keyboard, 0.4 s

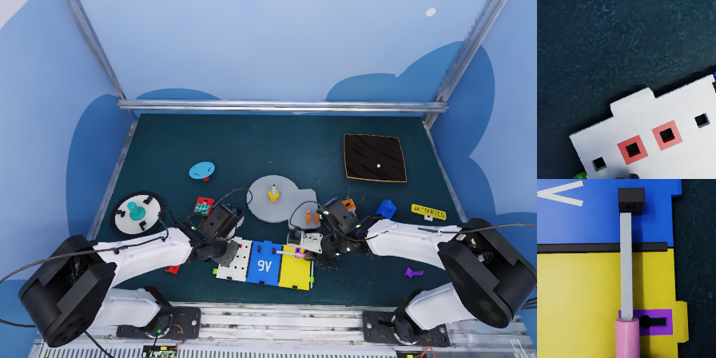R 110 824 303, -50 86 7, 14 0 99, 12. L -122 825 324, 18 93 31, 86 1 -51, 0. Camera 847, 0 82 57, 100 0 0

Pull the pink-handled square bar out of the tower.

R> d12 r48 w18 e2 l1 x6 L> a22 r28 w9 i1 q9 z15
